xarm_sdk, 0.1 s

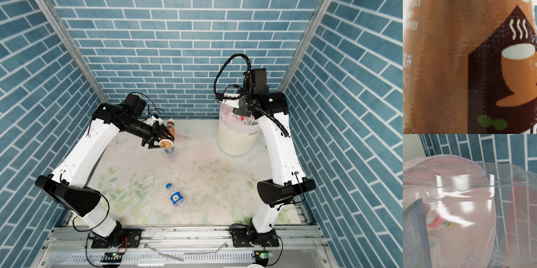R 456 -234 398, 80 1 -60, 59 -20 78, 51. L 311 74 305, 3 -73 -69, 13 -68 72, 55. Camera -55 -60 797, 64 -1 -77, -1 -100 1
right.set_servo_cartesian([456.0, -234.2, 398.2, 127.5, -9.4, 83.5])
right.set_gripper_position(460)
left.set_servo_cartesian([310.7, 74.2, 305.1, 133.6, 4.3, 6.7])
left.set_gripper_position(495)

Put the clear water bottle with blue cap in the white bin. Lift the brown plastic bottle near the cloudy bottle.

right.set_servo_cartesian([499.1, -241.5, 387.1, 124.2, -7.3, 88.8])
right.set_gripper_position(279)
left.set_servo_cartesian([299.6, 46.9, 334.1, 127.2, 1.9, 0.8])
left.set_gripper_position(316)
